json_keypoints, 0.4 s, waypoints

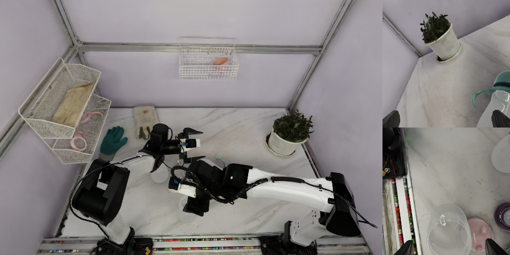R 122 72 165, 9 50 -86, 98 -17 0, 70. L 332 17 199, 20 -96 -19, -85 -8 -51, 90. Camera -143 82 870, 65 -3 -76, -2 -100 2
{"right": {"points": [111.3, 11.1, 267.6, 77.5, 79.5, 164.5, 166.5, 63.8, 164.6]}, "left": {"points": [308.1, 132.3, 220.8, 285.2, 12.6, 170.4, 378.8, 21.1, 226.6]}}

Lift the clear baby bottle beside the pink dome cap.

{"right": {"points": [113.0, 16.0, 244.4, 79.4, 81.6, 139.4, 168.4, 65.2, 139.7]}, "left": {"points": [308.1, 132.3, 220.8, 285.0, 12.6, 170.3, 379.0, 21.2, 226.7]}}
